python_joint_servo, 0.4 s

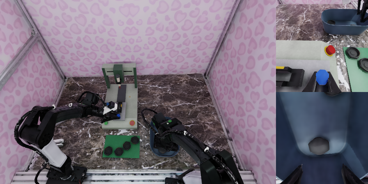R joints 33 76 47 -61 2 35, 167 -197 71, 1 -2 -100, -3 -100 2, 66. L joints -13 97 49 -8 54 52, 313 86 96, 11 -87 -48, -99 -12 0, 19. Camera -123 -116 898, 62 10 -78, 12 -99 -3
right.servo_j([0.584, 1.322, 0.822, -1.064, 0.034, 0.617])
right.gripper.move(0.066)
left.servo_j([-0.231, 1.699, 0.854, -0.144, 0.948, 0.906])
left.gripper.move(0.019)

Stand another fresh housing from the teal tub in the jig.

right.servo_j([0.571, 1.393, 0.741, -0.886, 0.033, 0.576])
right.gripper.move(0.067)
left.gripper.move(0.014)
